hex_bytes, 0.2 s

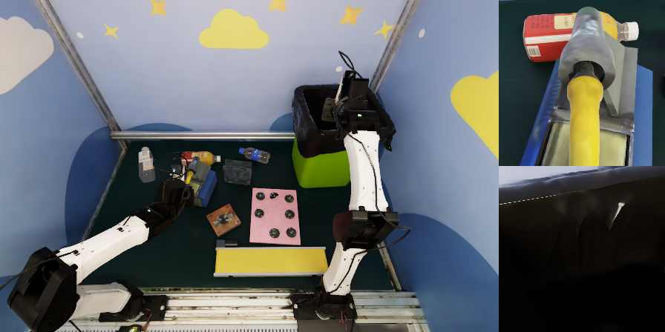R 297 472 643, 17 47 87, 98 0 -19, 51. L -228 710 482, 3 51 86, 100 3 -5, 14. Camera 879, 1 77 64, 100 -1 0

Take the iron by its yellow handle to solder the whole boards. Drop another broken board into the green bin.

8117FF7F17F080580A766805804807800800800FF1
